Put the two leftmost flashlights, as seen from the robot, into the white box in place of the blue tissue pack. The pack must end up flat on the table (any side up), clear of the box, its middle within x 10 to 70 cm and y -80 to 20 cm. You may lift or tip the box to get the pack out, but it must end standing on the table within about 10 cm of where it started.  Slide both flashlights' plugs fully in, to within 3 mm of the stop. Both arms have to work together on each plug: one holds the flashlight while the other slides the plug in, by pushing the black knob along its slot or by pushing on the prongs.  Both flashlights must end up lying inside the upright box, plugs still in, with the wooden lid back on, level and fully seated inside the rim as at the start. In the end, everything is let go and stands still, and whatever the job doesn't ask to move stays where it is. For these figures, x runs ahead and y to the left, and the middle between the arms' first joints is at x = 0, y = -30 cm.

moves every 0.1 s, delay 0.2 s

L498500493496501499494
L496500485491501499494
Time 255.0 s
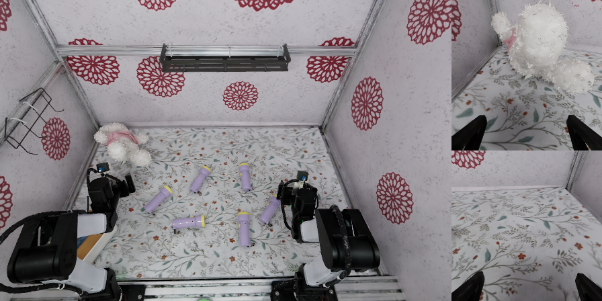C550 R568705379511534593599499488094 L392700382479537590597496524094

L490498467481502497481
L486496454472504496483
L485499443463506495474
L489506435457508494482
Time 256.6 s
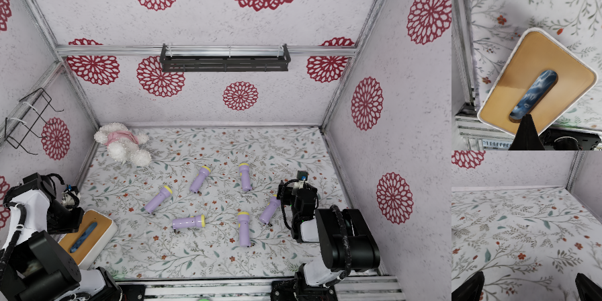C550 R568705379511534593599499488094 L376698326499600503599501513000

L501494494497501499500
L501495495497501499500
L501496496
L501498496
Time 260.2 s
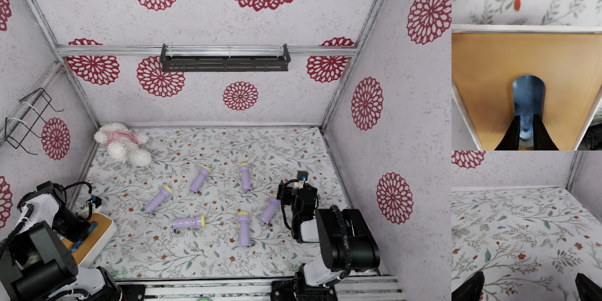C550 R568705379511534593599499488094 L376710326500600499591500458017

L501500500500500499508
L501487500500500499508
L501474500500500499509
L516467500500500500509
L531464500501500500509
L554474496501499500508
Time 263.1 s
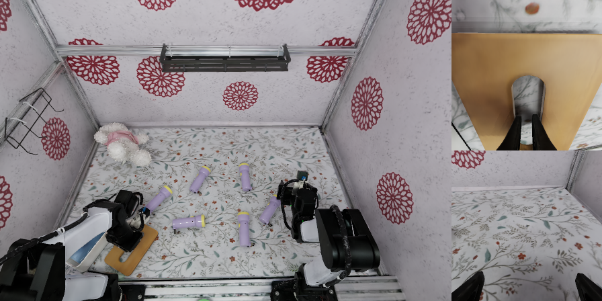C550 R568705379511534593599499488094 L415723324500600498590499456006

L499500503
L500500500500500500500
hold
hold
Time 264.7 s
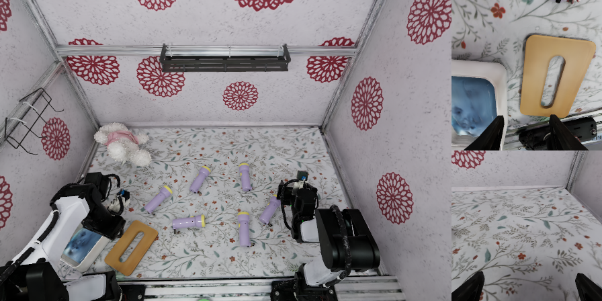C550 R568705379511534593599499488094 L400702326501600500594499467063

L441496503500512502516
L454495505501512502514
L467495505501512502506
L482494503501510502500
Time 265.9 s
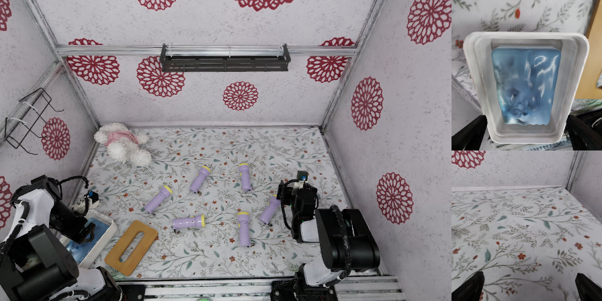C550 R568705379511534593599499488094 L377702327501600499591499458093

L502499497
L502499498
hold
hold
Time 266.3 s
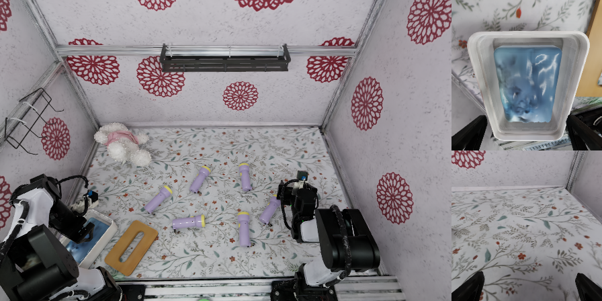C550 R568705379511534593599499488094 L377702326500600498590499457093

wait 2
L500507500
L499515500
L499525500
L500532500
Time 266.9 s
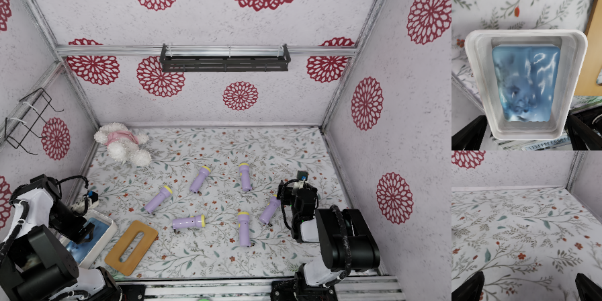C550 R568705379511534593599499488094 L377702326500600499590499457093

L499532501
L498530502
L498522503
L498515502
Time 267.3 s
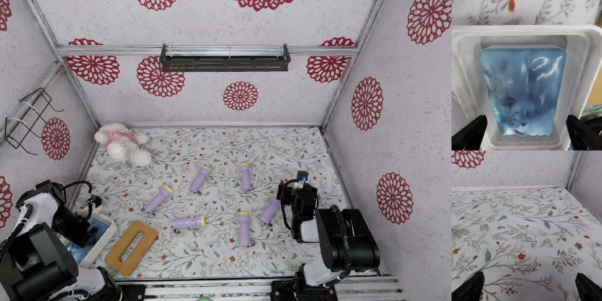C550 R568705379511534593599499488094 L377710326501600498590499457093

L499514501
L499514501
L499514501
L499514501
L499514501
L499514501
L498506502
L497498502
L497498502
L496499503
L498505501
L499510499
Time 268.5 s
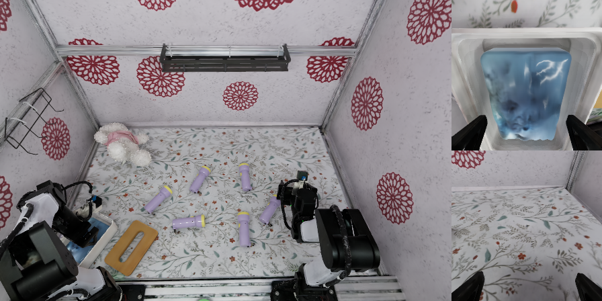C550 R568705379511534593599499488094 L377709327500600499590500457093

L499514499
L499518499
L500517498
L500514498
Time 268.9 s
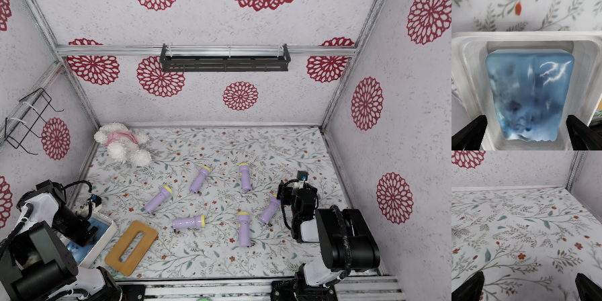C550 R568705379511534593599499488094 L376710327499600500590501457093

L500510498
L500509498
L500509498
L499509498
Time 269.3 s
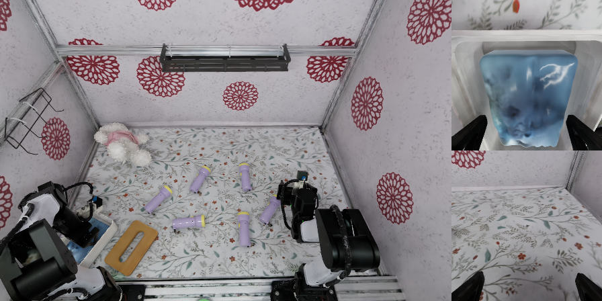C550 R568705379511534593599499488094 L376712327500600499590500457093

L499507498
L500504499
hold
hold
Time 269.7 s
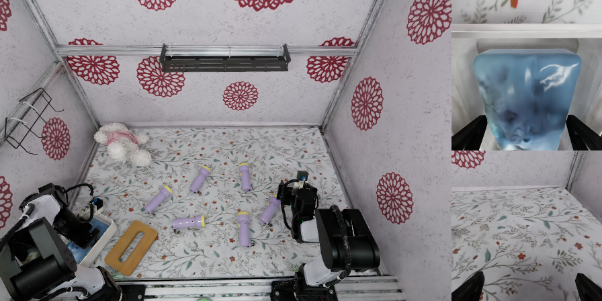C550 R568705379511534593599499488094 L376714326501600499590499457093

hold
hold
L500504500500500500495
L500507500500500500495
L500509500500500500495
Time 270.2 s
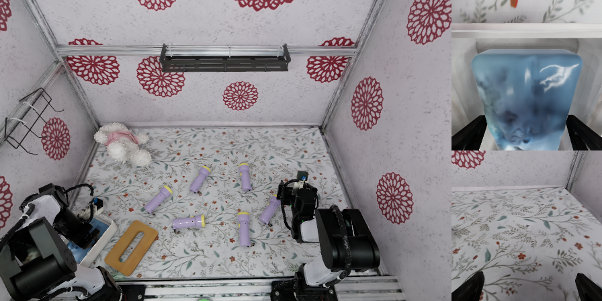C550 R568705379511534593599499488094 L376714326500600499590499457092

L501509500
L500508500
L501507499
L500505500
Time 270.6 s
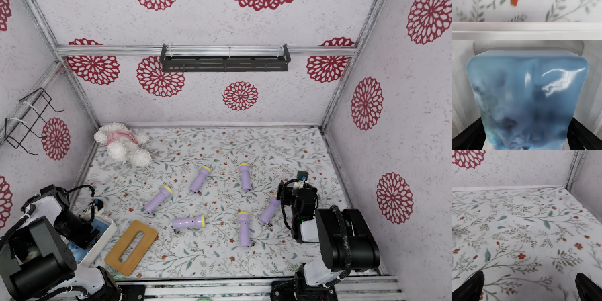C550 R568705379511534593599499488094 L376716326500600499590500457087

L501505499
L501504498499500499481
L501504498499500499482
L501504498499500499488
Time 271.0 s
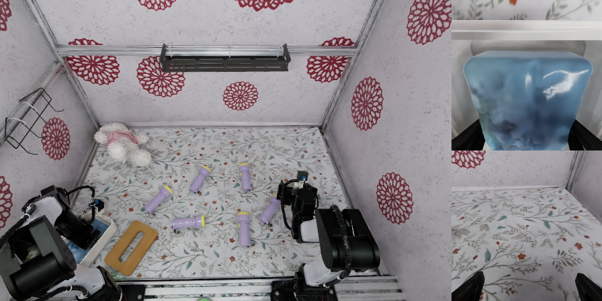C550 R568705379511534593599499488094 L376717326500600499590500457081

L502503498499500499488
L502503498499500499488
L500500500500500500490
hold
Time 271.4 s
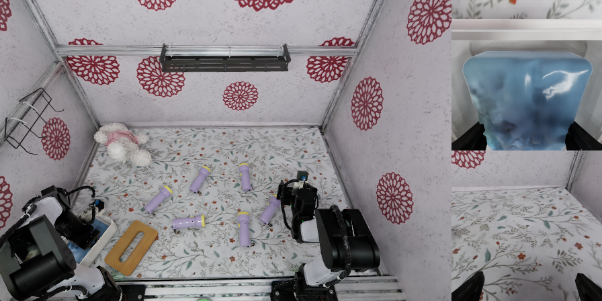C550 R568705379511534593599499488094 L376717326500600499590500457081

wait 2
L500492500
L500485500
L500465501
L500446500
L508437500501502501490
L519437497501504501490
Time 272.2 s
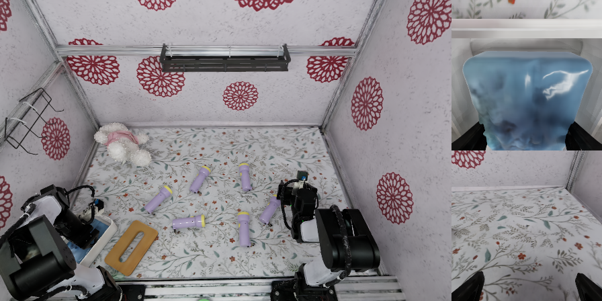C550 R568705379511534593599499488094 L376712327500600498590499457081

L549458489499510499490
L571476485497515498490
L584488482497517498490
L586494480497515498490
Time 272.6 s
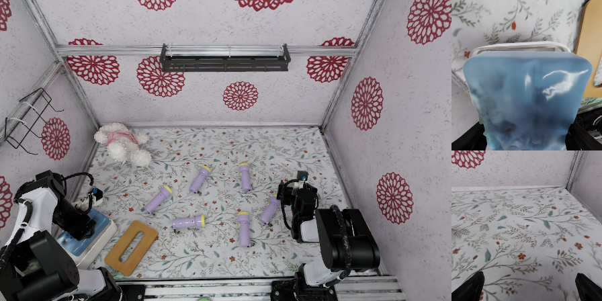C550 R568705379511534593599499488094 L386698329498600502584503445081

L583495482498513498490
L581495485499511499490
L580496487500509498490
L579496487500508498490
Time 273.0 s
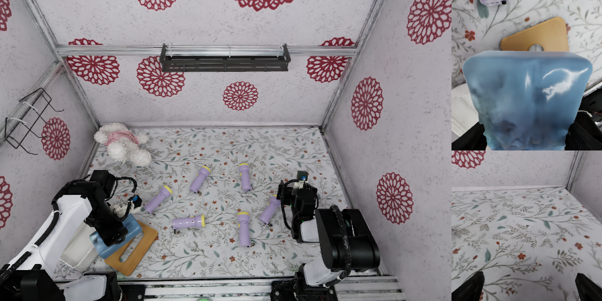C550 R568705379511534593599499488094 L415698325498600500564501423081

L579496491500507498490
L583492497502508497490
L586490500504509495490
L587490499504510494490
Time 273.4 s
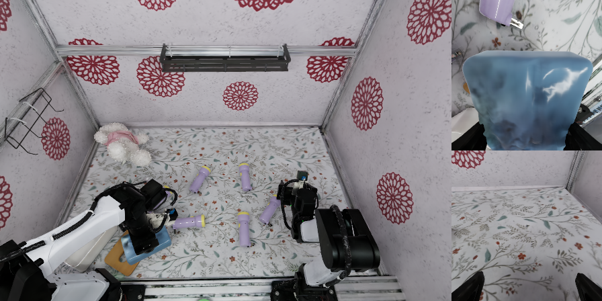C550 R568705379511534593599499488094 L440700320494600496546499411081

L587491497503512494490
L587491496502513494490
L576491496502508495490
L564491496501502495490
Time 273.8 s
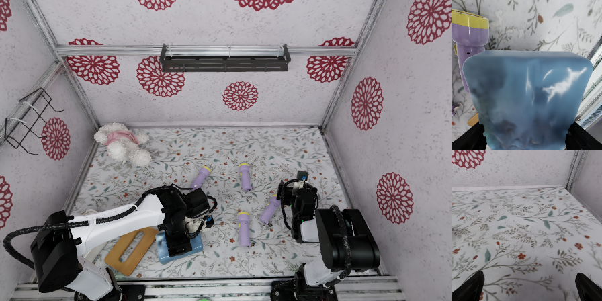C550 R568705379511534593599499488094 L468701319495600498528500404081

L544503496501498496490
L531514496501496497490
L517527497500496498490
L511535499501496497490
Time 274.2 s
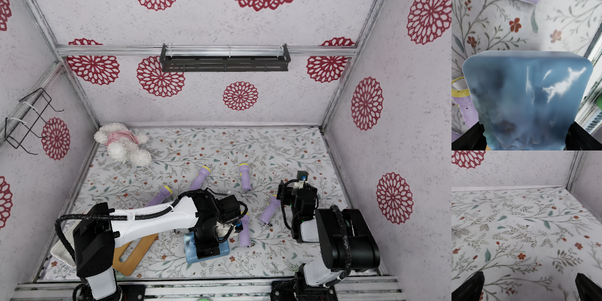C550 R568705379511534593599499488094 L484704319497600499523500403081

L507532498501497497490
L509524499501498496490
L513509501502499495490
L512501500502499495490
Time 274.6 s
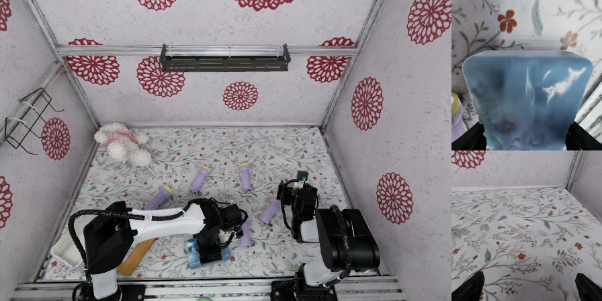C550 R568705379511534593599499488094 L483716318495600498526500403081

L507500498
L504499497
L503499497
L502498496
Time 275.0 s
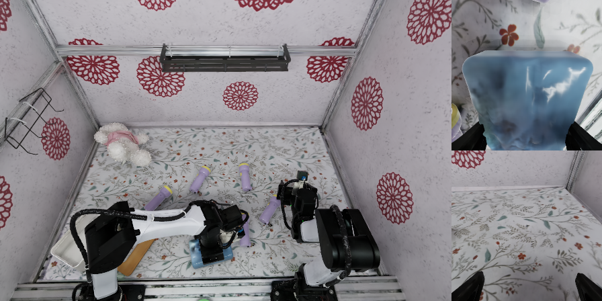C550 R568705379511534593599499488094 L486717319499600500525500403081

L502498497
L502498497
L501498498
L501498499
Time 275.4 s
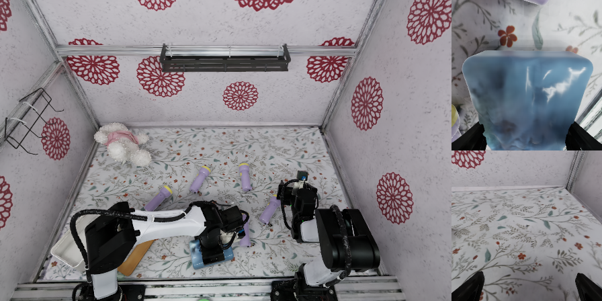C550 R568705379511534593599499488094 L486717318499600500526501403081

hold
hold
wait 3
L500498500499500500514
L500498500499500500514
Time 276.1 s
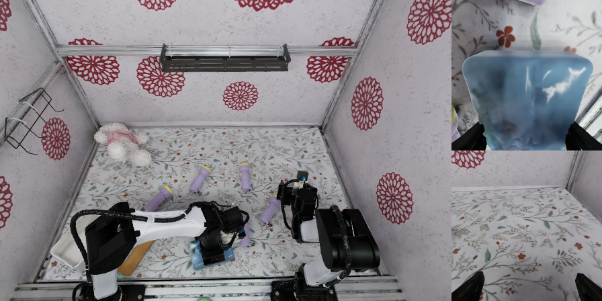C550 R568705379511534593599499488094 L486717318499600500526501404081

L500491500500500500510
L500485501
L500468502
L501452503
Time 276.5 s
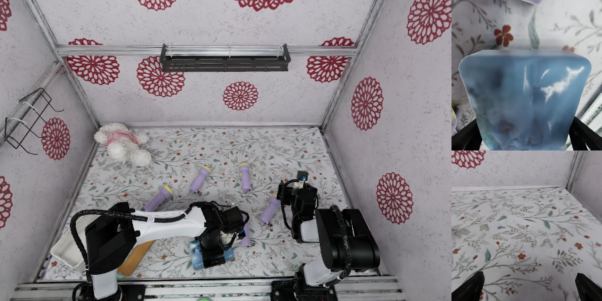C550 R568705379511534593599499488094 L486716318498600499527500404093

L488453515501502497494
L473462526501504495494
L454481539501507494487
L445496549502511493491
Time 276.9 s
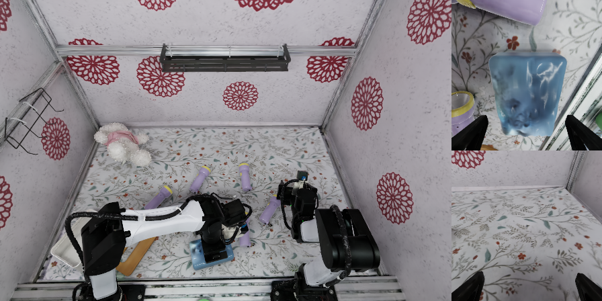C550 R568705379511534593599499488094 L486704321503600500526499404088

L447505548502514492487
L456505548503517489492
L473502537504516489493
L484500527504515491500
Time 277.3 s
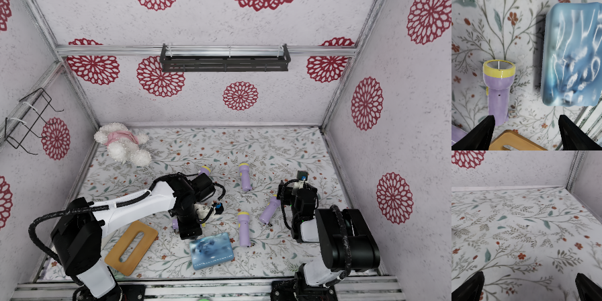C550 R568705379511534593599499488094 L466704336508600499524497403071

L496498514504513493500
L502497506503510495500
L502498502502507497500
L501498502502504497500
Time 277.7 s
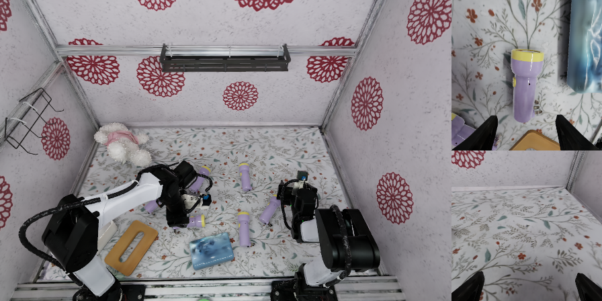C550 R568705379511534593599499488094 L462705342514599500515498401069

L500498502502503498500
L500498502502502498500
L500497502
L500498501
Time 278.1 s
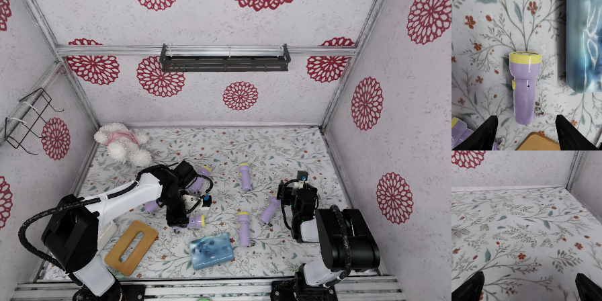C550 R568705379511534593599499488094 L462705343515599500512498401069

hold
hold
hold
hold
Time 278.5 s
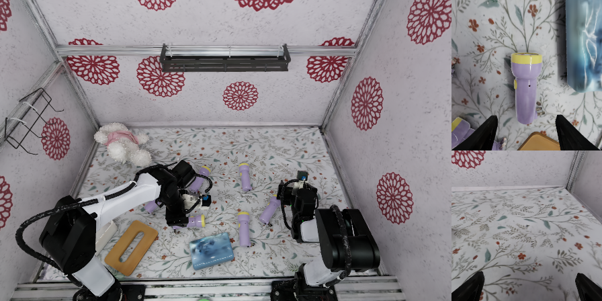C550 R568705379511534593599499488094 L462704343516599501511499401069

L500506501
L501512501
L502522502
L503531503499501500500
L505533503
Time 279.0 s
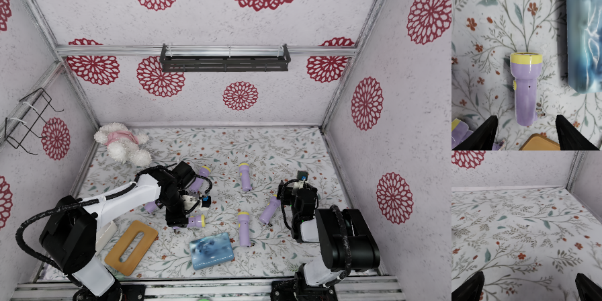C550 R568705379511534593599499488094 L462707343517599501511500401069

L506532504
L507528504
L508525504
L506519502
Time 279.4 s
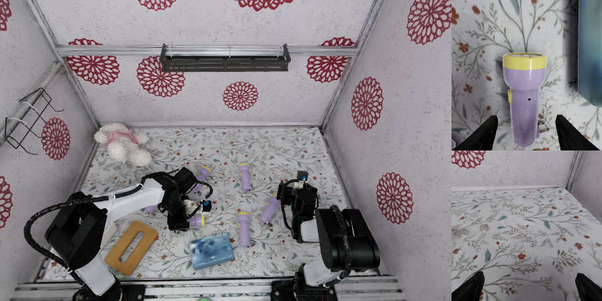C550 R568705379511534593599499488094 L462715343516599501510499401069

L505513501
L503509500
L502508499
L501508498
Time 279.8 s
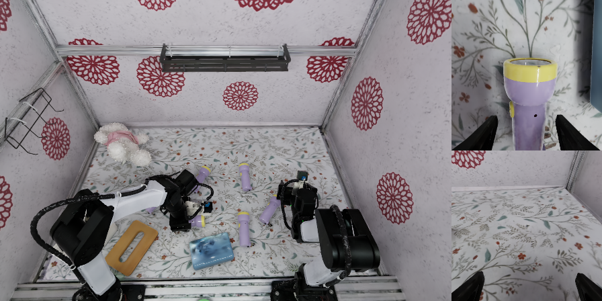C550 R568705379511534593599499488094 L463718344518598502510500401069

L501508497
L501507497
L501504498
L501501499
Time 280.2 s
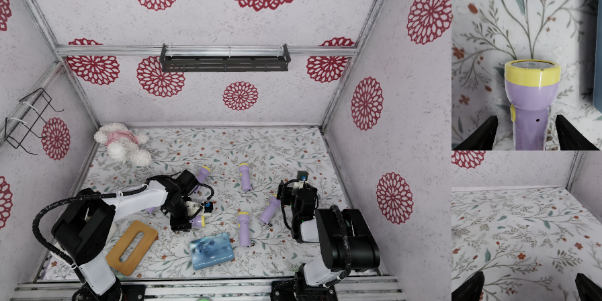C550 R568705379511534593599499488094 L463719344517599501510499401069

hold
hold
L500500500500499500460
L500500500500499500460
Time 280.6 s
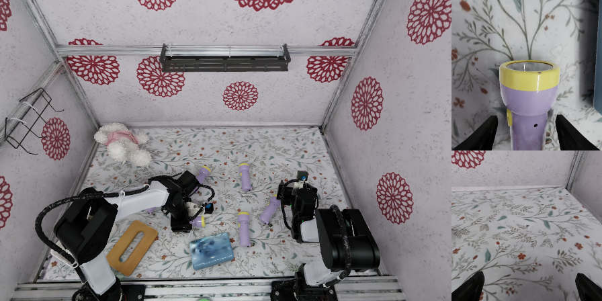C550 R568705379511534593599499488094 L463720344516599500510499400069

L500500500500500500469
L500500500500500500483
L500500500500500500483
L500500500500500500483
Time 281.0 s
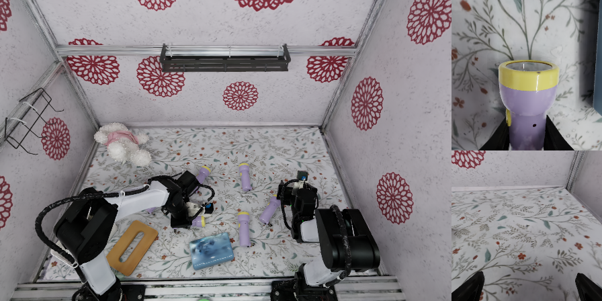C550 R568705379511534593599499488094 L463720344517599500510499401036

R492496497500498500500 L499492500
R484493495500497501500 L497484500
R463483488499493502500 L492462502500492502490
R447477481498490503500 L487439506501484504490
R435477475496488504500 L483439509502469503490
R433484472493489504500 L475451510502456504490
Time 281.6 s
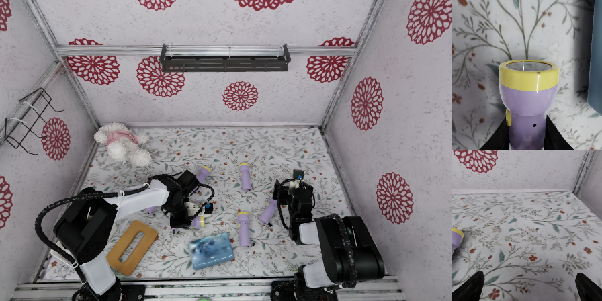C550 R556698377502530595600501498094 L463715343514599498515496401036

R433494472490490504500 L463473506498446505490
R435497474491491503500 L458484506496442506490
R436500474492491503500 L458485510498440505490
R435501475493491503500 L459484511500439505490
